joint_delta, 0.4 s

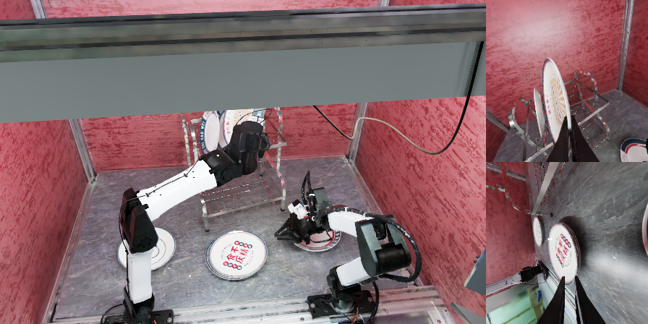R joints 11 62 27 -21 -45 33, 218 -149 102, 27 75 -60, -2 -62 -79, 15. L joints -65 100 110 -18 -54 9, 323 -60 460, 98 -17 -9, -19 -94 -27, 5. Camera -629 64 1076, 79 -8 -61, -11 -99 0

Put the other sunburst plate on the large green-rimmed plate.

R545481561497589523501 L385462478439372422495
